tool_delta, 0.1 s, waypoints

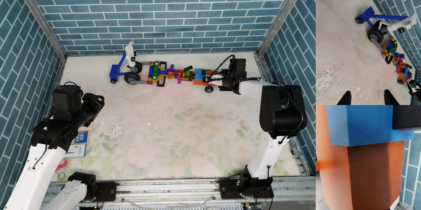R 309 779 621, -6 70 71, 5 -71 71, 32. L -224 599 369, 16 64 76, 59 -67 44, 42. Camera 833, -1 86 51, 100 1 0

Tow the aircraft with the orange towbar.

R470499496500495502486 L500500501500500500501
